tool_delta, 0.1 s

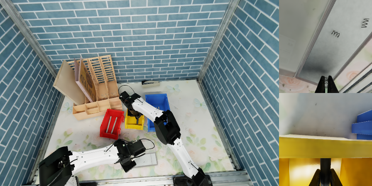R -29 856 484, 14 96 26, 99 -14 -3, 14. L -82 852 170, 2 100 1, 57 0 -82, 3. Camera 888, -2 79 62, 100 2 0

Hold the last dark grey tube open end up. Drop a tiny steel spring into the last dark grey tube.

R515491440508505498486 L509503457503515501497
